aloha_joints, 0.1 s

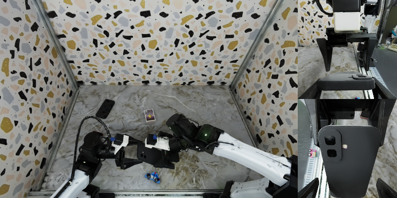R joints 56 78 69 -46 -25 -26, 135 20 223, -3 67 -74, 100 1 -3, 92. L joints -18 44 17 23 71 1, 138 90 243, 0 -100 -2, -100 0 4, 74. Camera -138 62 889, 65 -1 -76, 0 -100 1
[-0.317, 0.772, 0.292, 0.406, 1.245, 0.017, 0.80, 0.985, 1.353, 1.205, -0.802, -0.428, -0.450, 0.99]

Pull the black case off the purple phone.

[-0.317, 0.772, 0.292, 0.406, 1.245, 0.017, 0.70, 0.994, 1.366, 1.203, -0.770, -0.419, -0.435, 1.00]
